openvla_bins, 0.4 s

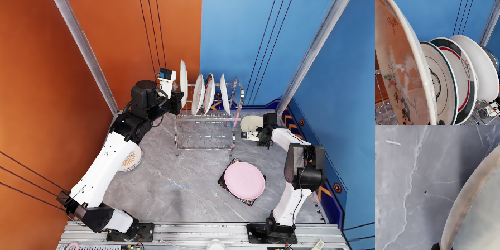R 412 83 986, 9 22 97, 11 -97 21, 4. L -25 -116 640, 57 -48 67, 82 31 -48, 4. Camera 889, -2 -64 -77

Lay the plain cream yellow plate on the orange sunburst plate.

128 128 128 128 128 128 0 128 126 132 127 127 127 0
